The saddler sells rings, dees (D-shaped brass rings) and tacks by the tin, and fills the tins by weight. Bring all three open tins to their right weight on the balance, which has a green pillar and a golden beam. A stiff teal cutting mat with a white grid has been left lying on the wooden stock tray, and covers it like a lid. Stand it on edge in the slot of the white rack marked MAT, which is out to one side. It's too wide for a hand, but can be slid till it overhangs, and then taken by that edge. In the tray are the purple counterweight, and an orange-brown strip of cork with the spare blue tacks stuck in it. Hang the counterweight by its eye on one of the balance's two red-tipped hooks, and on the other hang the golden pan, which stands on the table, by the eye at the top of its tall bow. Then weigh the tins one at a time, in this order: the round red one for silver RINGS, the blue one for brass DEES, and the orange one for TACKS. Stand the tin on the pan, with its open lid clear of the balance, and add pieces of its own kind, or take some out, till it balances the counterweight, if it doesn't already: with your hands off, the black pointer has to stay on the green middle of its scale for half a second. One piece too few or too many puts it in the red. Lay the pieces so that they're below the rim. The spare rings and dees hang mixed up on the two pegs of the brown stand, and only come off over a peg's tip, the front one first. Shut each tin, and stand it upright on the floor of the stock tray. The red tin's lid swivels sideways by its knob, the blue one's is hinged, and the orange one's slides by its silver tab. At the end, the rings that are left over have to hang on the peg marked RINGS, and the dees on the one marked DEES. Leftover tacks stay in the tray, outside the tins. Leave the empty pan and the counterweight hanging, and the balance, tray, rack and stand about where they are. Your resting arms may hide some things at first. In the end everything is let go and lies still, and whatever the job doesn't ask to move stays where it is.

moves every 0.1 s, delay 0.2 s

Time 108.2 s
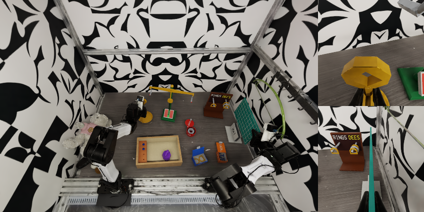C552 R637672348509528596599501490005 L476689407529533590595500470012

R500518500
R500518500
R500518500
R501518500
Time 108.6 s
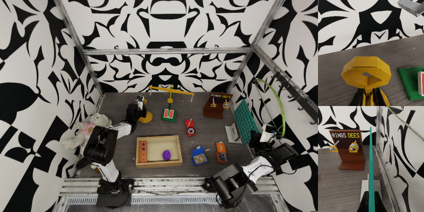C552 R637674348509528596599501490005 L476689407529533590595500470012

R501518500
R500519500
R500517500
R500517500
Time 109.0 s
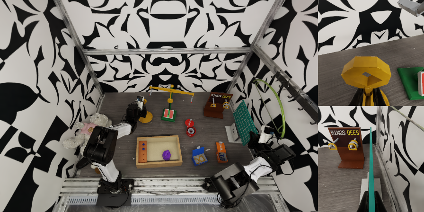C552 R637677348509528596599501490005 L476689407529533590595500470012

R500517500
R500518499
R501519499
R501519499
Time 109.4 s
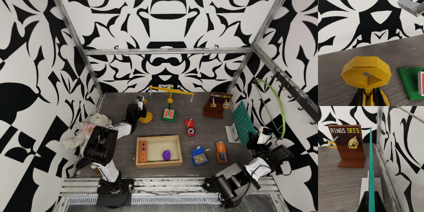C552 R636680348509528596600501491005 L476689407529533590595500470012

R501519499
R501518499
R501517499
R501517499
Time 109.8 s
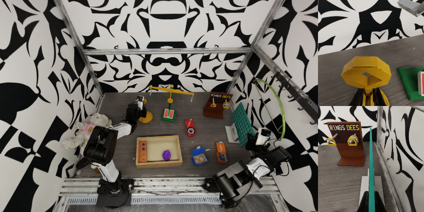C552 R636683348509528596600501491005 L476689407529533590595500470012

R501517499
R501518499
R501518499
R501518499
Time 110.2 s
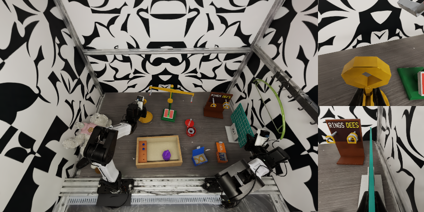C552 R636686348508528596600501491005 L476689407529533590595500470012

R501518499
R501518499
R501516499
R501513499
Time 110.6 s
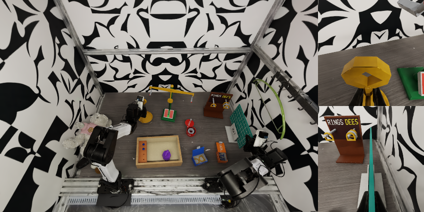C552 R637689348508528596600502491005 L476689407529533590595500470012

R501510498
R500509498
R500509498
R500509498
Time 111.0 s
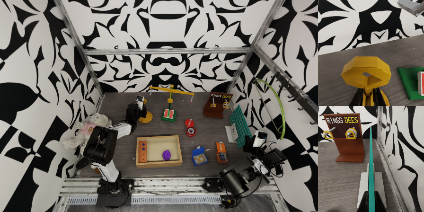C552 R637690348508528596600502491005 L476689407529533590595500470012

R501508499
R501506499
R501504500
R501503499
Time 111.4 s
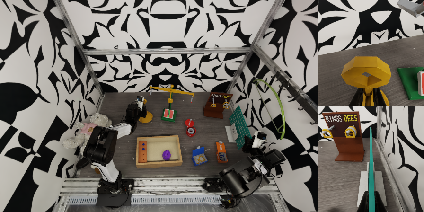C552 R636691348509528595599502490005 L476689407529533590595500470012

R501502499
hold
hold
hold
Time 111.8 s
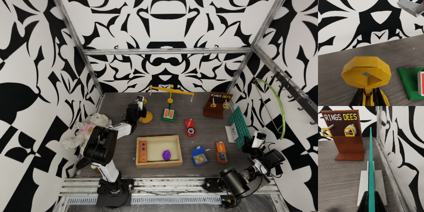C552 R636692348509529595599502490005 L476689407529533590595500470012

R501501500500500500532 L499493496
R501501500500500500532 L497487491
R500501500500500501522 L496480486
R498502500 L495479484
R497495498 L503483481499508501490
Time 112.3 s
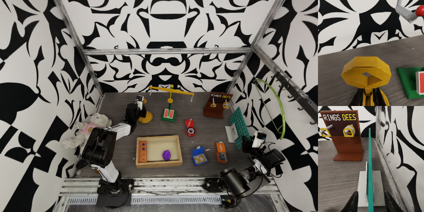C552 R637692348510528595599501489035 L475684405529532590595500470012

R497487497 L511489478498516502490
R497476495 L522496477496522503490
R498467494 L530500477496526503490
R498464493 L537501477496528503490
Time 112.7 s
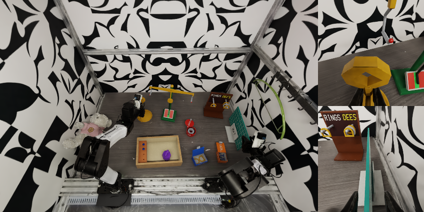C552 R637689347511529595599501489035 L476676400538530588592500461012

R494467492499497504500 L540498478497529503490
R480477501495496505507 L542491479499530503490
R468485510492494504507 L544486480501530502490
R457498515489493504517 L541488481501528501490
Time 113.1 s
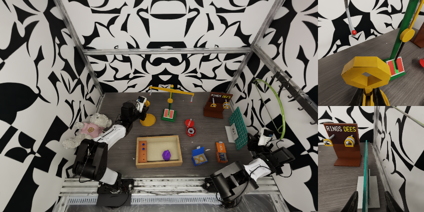C552 R638677345513528595599497488038 L485677393557536574579499439012

R457508515487495504514 L538494482500526501490
R463513512486498504507 L534500484499523501490
R466515510486499504513 L532504486498522501490
R468516509486500503513 L532506487497522501490
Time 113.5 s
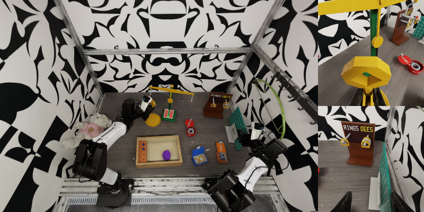C552 R622677352501537593600496501054 L495672388573533559562502422012

R469515509487500502507 L531506487497522501490
R468514508487500501513 L532505487498522501490
R469514508487500500513 L532506486498522501490
R470513508487500500507 L532506485498522500490
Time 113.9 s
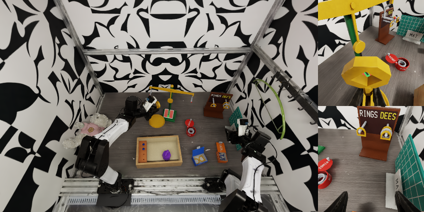C552 R609683356493550587600498509072 L503671385583534544547502412012

R471512509488501500509 L532507485497522500490
R471512509488501499509 L531508485497521500490
R470512509488501499505 L531508486497521500490
R469509510489502499500 L531510485497522499490
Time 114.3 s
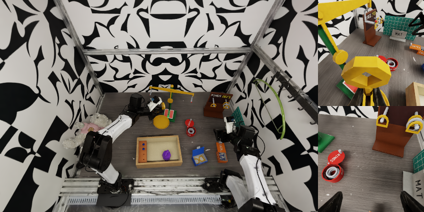C552 R595689359487561578598498518087 L511670382590534529530503404012

R469508511490502499500 L530511485497522499490
R469507511491502499500 L529513484496522499490
R469508512491502498500 L527516483496522499490
R468509512491502498500 L526519482495522498490
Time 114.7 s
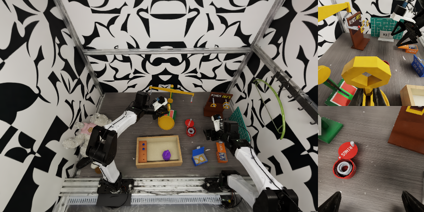C552 R582695362484572568597499524087 L519671379594533512512503401012

R467509513491502498500 L524522482495522498490
R469511512491502498500 L517527484495517498490
R472511511492502498500 L510528487495512499490
R477511509493503498500 L505526490495508499490
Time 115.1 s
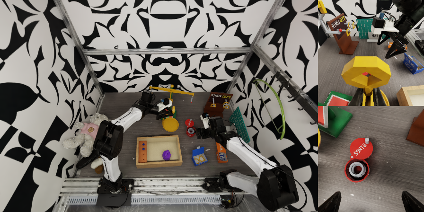C552 R569700365484579558596499528087 L526675377595532496495504400012

R481508508494503498500 L504527491494506499490
R487505507495503499500 L504527492494505500490
R493505506497502500500 L504524493494505500490
R498506504 L504518494495504500490
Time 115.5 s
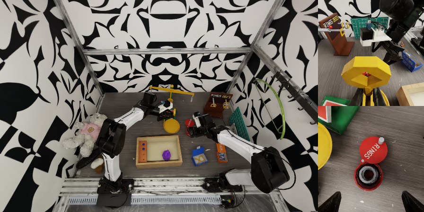C552 R562705368486584552596499529087 L526678375595531493492504400012

R498507504 L504515494495504499490
R498507504 L504515493495504499490
R498509504 L504515493494504500490
R499510503 L503514494494504500490
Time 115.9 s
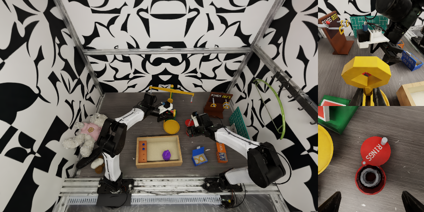C552 R562707369486585551596499528087 L526679376595531493491504400012

R500511502 L503509495496503500490
R500509501 L501503496497502500490
R500506501 L500499497
R500503501 L500499498
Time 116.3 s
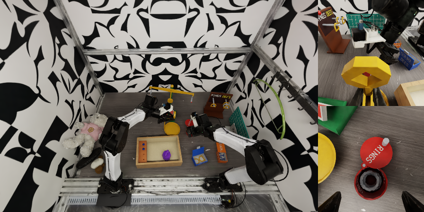C552 R561710369486585551596499528087 L527683374595530489488500401012

R500503500
R501503499
R501503499
R501503499 L500498501
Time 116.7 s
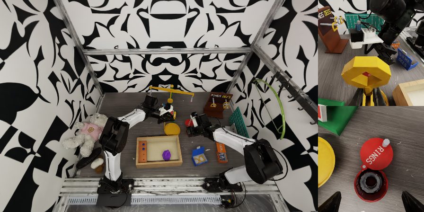C552 R561710370486584552596499528087 L527683374595530488488499401012

R501503499 L500498501
R501502499 L500498502
L500498501
L500498501
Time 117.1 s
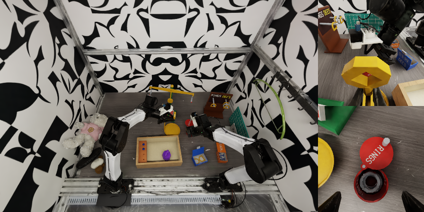C552 R561710370486585551596499527087 L527683373594530488488498401012

L500498501
L500498501
L500498501
L500498501
L500498501
L500498501
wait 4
R499508502 L500507500
R498516504 L500513500501500499490
R498516504 L500514500
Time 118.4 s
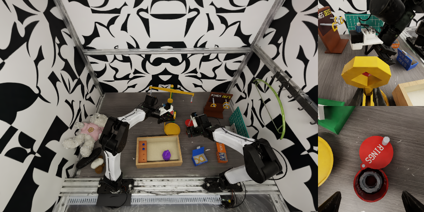C552 R561711370486585551596499527087 L527683374595530488488499401012

R498515505 L500518499
R497510508503499500500 L500520498
R497510509503499500500 L500521498
R498507507 L500520498
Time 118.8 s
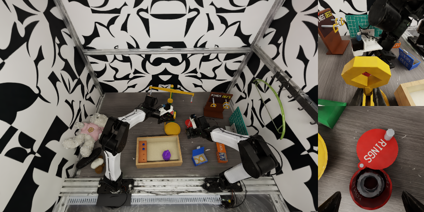C552 R561717370487585550596499527087 L527684374595529489488502401012

R498505506 L500518498
R498504505 L500517498
R498507505 L499517497
R499507503 L499518497497501501490
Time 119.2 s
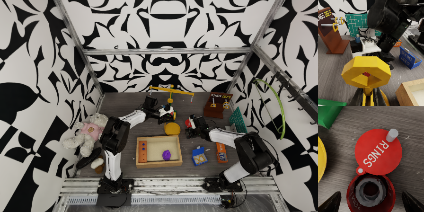C552 R560719372486585551596499527087 L527685374595529489488503401012

R499507503 L499517497497501501490
R498505504 L499516497497501501490
R498504503 L499514497497501501527
R499502503 L499513497497501500527
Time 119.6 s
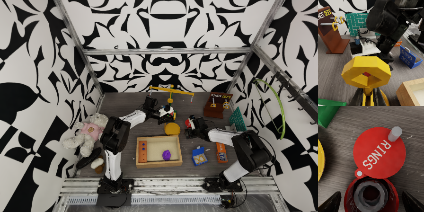C552 R560722372486585551596499527087 L527686374595529489488503401012

R500500502 L499512497497500501520
L499512498497500501500
L499510499497499502500
L499507500
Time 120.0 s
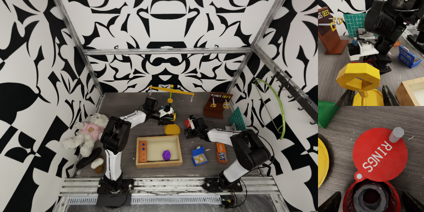C552 R560722373486585552596499527087 L527688373595528487486502401037

L499504500
L499502501
hold
hold
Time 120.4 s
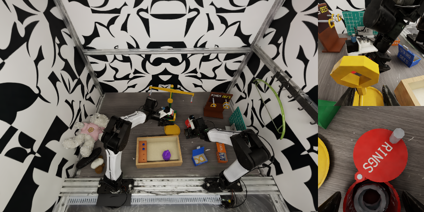C552 R560722373486585552596499528087 L527689373595529487486501401037

R499500500500500500469 L491497503499499501521
R499500500500500500469 L482492506499499501521
R500500500500500500484 L471490506499499501511
R500500500500500500491 L462485508
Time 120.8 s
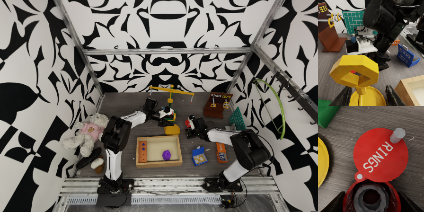C552 R560722373486585552596499528066 L526690373595530486486499401057

R500500500500500500491 L463479492504501502500
R500500500500500500491 L468475475507503506500
L480474471507504505500
L485480463507506507500
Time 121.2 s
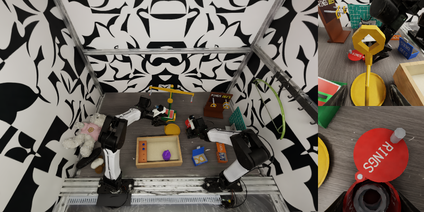C552 R560722373486585552596499528066 L514690375594533489490498401058

L486494458506506511500
L486504453504507514500
L488506450504508515500
L489506450505510515500
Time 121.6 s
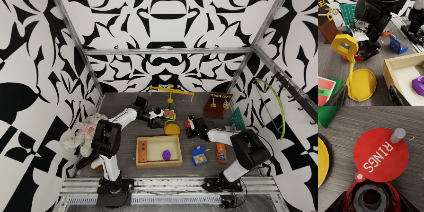C552 R560722373486585552596499528066 L510686364590541486484502401058

L489508452505510514500
L487509452504510515500
L486509452504511515500
L486507456504510515500
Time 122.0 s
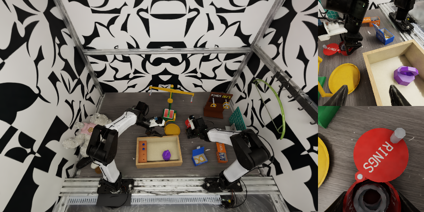C552 R560722373486585552596499528066 L508690349581554479472504404058

L487507459504511514500
L488508464503510514500
L489508468502510513500
L490506474502508511500
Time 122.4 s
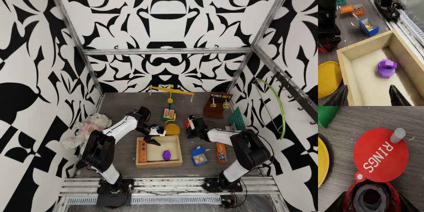C552 R560722373486585552596499528066 L506693339572564473463503407058

L494504481501505507500
L498503486501502504500
L501503489
L503501493
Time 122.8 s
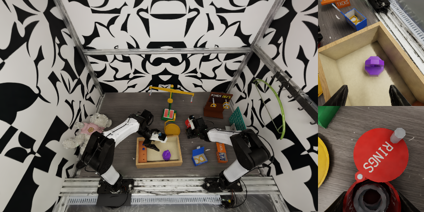C552 R560722373486585552596499528066 L505697333565569468456500410058

L504500496
L504499497
L504500496
L503499496
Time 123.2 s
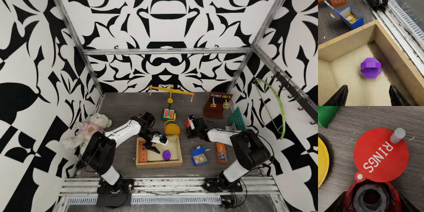C552 R560722373486585552596499528066 L507699331564570468456500410058

L501497497
L500495498
L499494499
L499494498
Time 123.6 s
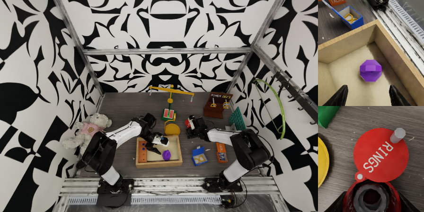C552 R560722373486585552596499528066 L508700331564570468456500410058

L498494498
L498494498
L498496498
L499498498
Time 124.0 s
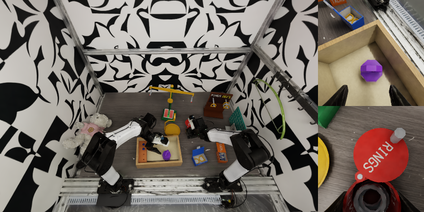C552 R560722373486585552596499528066 L508699331565570470456502410058

L499500498
hold
hold
hold
